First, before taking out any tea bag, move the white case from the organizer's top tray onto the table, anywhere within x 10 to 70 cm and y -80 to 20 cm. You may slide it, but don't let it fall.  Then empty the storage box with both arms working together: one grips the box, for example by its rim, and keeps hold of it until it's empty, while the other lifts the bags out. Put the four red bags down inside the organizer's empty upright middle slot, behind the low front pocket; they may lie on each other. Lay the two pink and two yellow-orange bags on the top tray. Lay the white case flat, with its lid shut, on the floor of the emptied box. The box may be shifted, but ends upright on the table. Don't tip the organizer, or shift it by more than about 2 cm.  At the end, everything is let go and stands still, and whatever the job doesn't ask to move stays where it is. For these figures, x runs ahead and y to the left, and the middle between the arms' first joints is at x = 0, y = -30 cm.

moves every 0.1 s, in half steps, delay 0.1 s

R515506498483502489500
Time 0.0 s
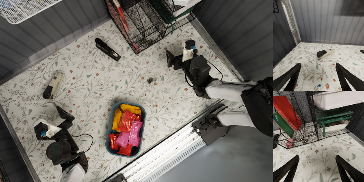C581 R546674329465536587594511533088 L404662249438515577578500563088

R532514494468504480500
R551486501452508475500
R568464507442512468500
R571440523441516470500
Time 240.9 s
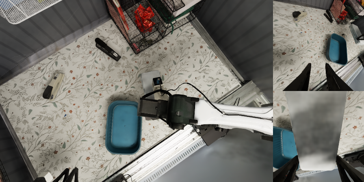C581 R516660252495599513598503517087 L439649198508565575593467519035

R423510412508536486490
R439514424510532485490
R449518435510528485490
R461524442511526483490
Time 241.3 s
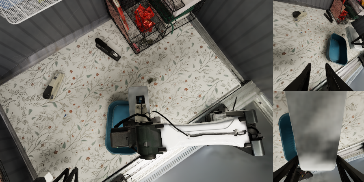C581 R499660236496599513600503506087 L439649198508565575593467519035

R467528444512522481490
R467534444512518481490
R468538442513516480490
R462540448511512486490
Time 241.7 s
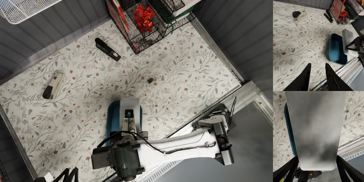C581 R487662224498599513600502498087 L439649198508565575593467519035

R456540454508508491490
R483534478509506489490
R507526497510504487490
R529522511511504483490
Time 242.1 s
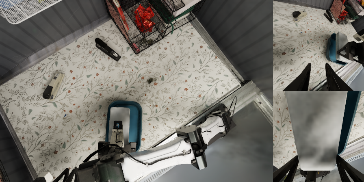C581 R478665217496599513600505496087 L439649198508565575593467519035

R528520513511502483490
R524520510510502485490
R522520509510500487490
R520518510509500489490
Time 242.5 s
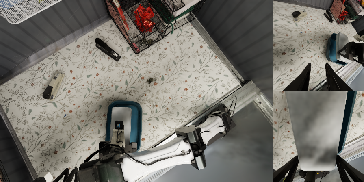C581 R480665217498599514600503495087 L439649198508565575593467519035

R516516508508500491490
R511510505505500492490
R510508504503500495490
R510506504501500494490
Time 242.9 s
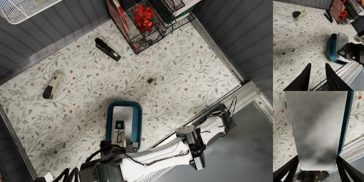C581 R480668218501599517600500495087 L439649198508565575593467519035

R511498502
R508494503
R508494503
R508494503
R508494503
R508494503
R508494503
R508494503
R508494503
R508494503
R509494501
R509496501
R509496501
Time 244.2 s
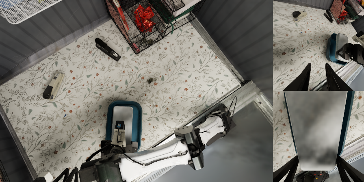C581 R481668218501599517600500495087 L439649198508565575593467519035

R511498502
R511498502
R511498502
R511498502
R504516500501500498490
R498534499500500500490
R492554497500500504490
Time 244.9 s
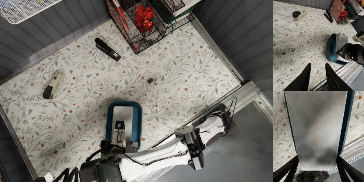C581 R483670219505598518600496495087 L439649198508565575593467519035

R469558490495500516490
R447556486493500526490
R426554479488500538490
R427558478488500538490
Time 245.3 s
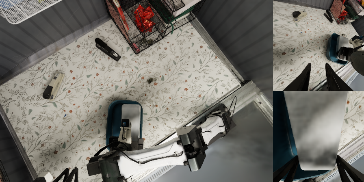C581 R490678221516596522599485495087 L439649198508565575593467519035

R429566477488500535490
R426560475486500534490
R421552472485502535490
R422546470485502535490
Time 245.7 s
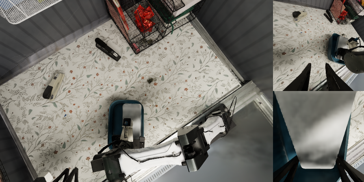C581 R491684222516596524599484495087 L439649198508565575593467519035

R428548472484502533490
R432542476486500529490
R434534478488500530490
R434534478488500530490
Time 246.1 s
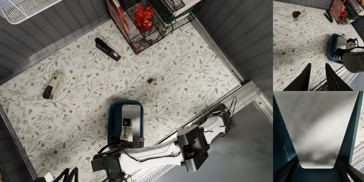C581 R490685221515596522599486495087 L439649198508565575593467519035

R434534478488502530490
R434534478488502530490
R434534478489500529490
R432534476489500529490
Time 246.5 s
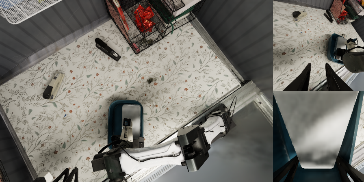C581 R491685221514596522599486495087 L439649198508565575593467519035

R433532479489500529490
R434532478489502529490
R436532479490502527490
R436532479489502526490
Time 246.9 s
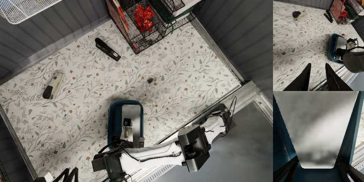C581 R490685221514597522599487495087 L439649198508565575593467519035

R437532480489500526490
R438526478484500525490
R442520476480498525490
R446514473474496526490
R448508470470494526490
R450500471470494526490
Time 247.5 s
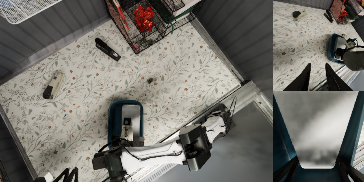C581 R490686221513598516599488496087 L439649198508565575593467519035

R452492475472494525490
R455484481477496526490
R456478487481498526490
R455476489486498526490
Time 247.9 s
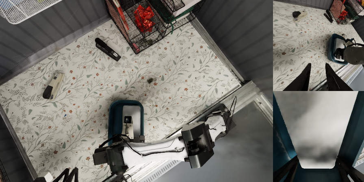C581 R492686219514599507599487498087 L439649198508565575593467519035

R450476490487498528490
R444476491491500530490
R444476491493500531490
R443476493494500529490
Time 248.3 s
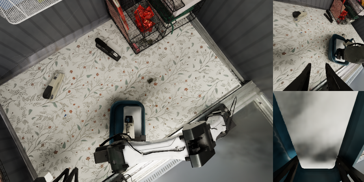C581 R492686219515599505599485499087 L439649198508565575593467519035

R441476492494500529490
R443478493494500529490
R448480493496500526490
R455484493496500521490
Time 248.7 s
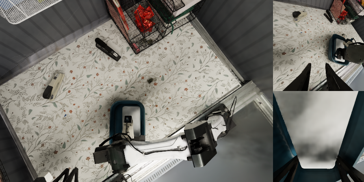C581 R489684219508600503600492499087 L439649198508565575593467519035

R467492493498500515490
R479500496499500509490
R491502499
R497502501
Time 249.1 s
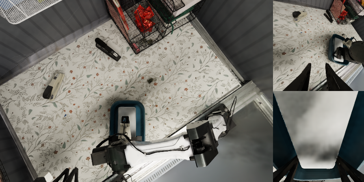C581 R485683218502600502600498499087 L439649198508565575593467519035

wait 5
R503508499
R503512499502500501490
R503518499
R506524499
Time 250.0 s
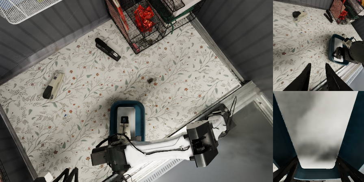C581 R485683218501600502600499499087 L439649198508565575593467519035

R507524500
R506522501
R506522501
R506522501
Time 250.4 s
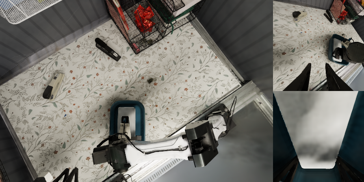C581 R485686218501600502600499499087 L439649198508565575593467519035

R508522503
R510522504
R509518501
R509514501
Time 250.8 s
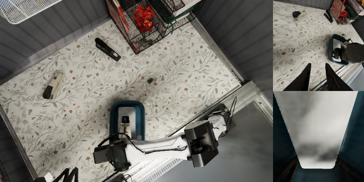C581 R485688218500600502600500499087 L439649198508565575593467519035

R509514501
R510514504
R510514504
R511514502
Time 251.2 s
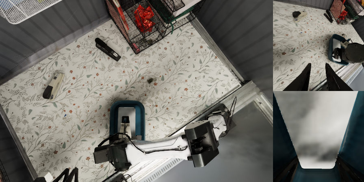C581 R485688218499600502600501499087 L439649198508565575593467519035

R511514502
R510514504501500494490
R510514504501500494490
R510514504501500494490
